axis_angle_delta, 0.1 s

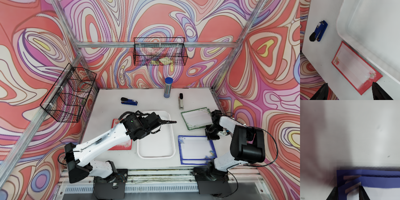R 230 -357 19, -2 1 -100, -100 0 2, 30. L 215 120 240, 58 8 -81, -70 -46 -55, 60. Camera -123 64 882, 64 0 -77, -1 -100 0

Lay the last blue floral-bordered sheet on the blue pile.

right position: 0.5 0.0 1.8; rotation: -0.41 -0.91 -0.06 1.2; gripper: 3.1
left position: 0.0 0.0 0.0; gripper: 6.0
